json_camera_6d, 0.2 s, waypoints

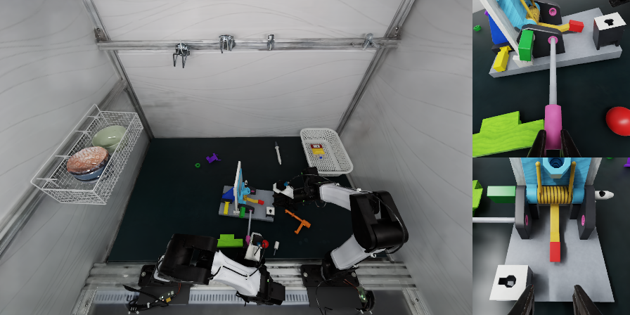R 175 190 863, -81 29 51, 14 -75 64, 34. L 45 344 758, 0 -34 94, 96 26 10, 15. Camera 862, -1 -65 -76
{"right": {"position": [0.175, 0.190, 0.863], "rotation": [-0.569, -0.593, -0.570, 0.141, -0.753, 0.643], "gripper": 0.034}, "left": {"position": [0.045, 0.344, 0.758], "rotation": [0.281, -0.901, -0.329, 0.960, 0.264, 0.096], "gripper": 0.015}}

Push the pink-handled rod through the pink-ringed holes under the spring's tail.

{"right": {"position": [0.175, 0.190, 0.863], "rotation": [-0.569, -0.595, -0.568, 0.141, -0.751, 0.645], "gripper": 0.033}, "left": {"position": [0.046, 0.342, 0.760], "rotation": [0.279, -0.903, -0.328, 0.960, 0.263, 0.094], "gripper": 0.000}}
